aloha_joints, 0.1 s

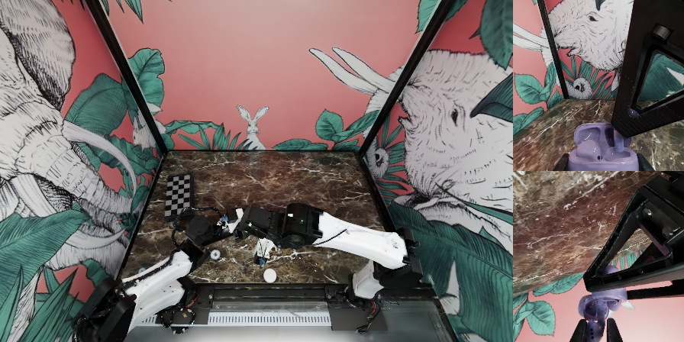R joints 76 95 104 -76 35 -96, 177 21 282, 62 17 -76, 14 93 33, 13. L joints -34 55 16 46 35 6, 196 50 246, 34 -94 9, -92 -35 -16, 49. Camera -126 53 887, 63 -1 -77, 0 -100 0
[-0.591, 0.965, 0.272, 0.800, 0.615, 0.102, 0.53, 1.327, 1.656, 1.816, -1.334, 0.602, -1.679, 0.14]

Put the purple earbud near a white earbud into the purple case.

[-0.599, 0.951, 0.271, 0.791, 0.592, 0.101, 0.41, 1.333, 1.630, 1.769, -1.268, 0.626, -1.670, 0.11]
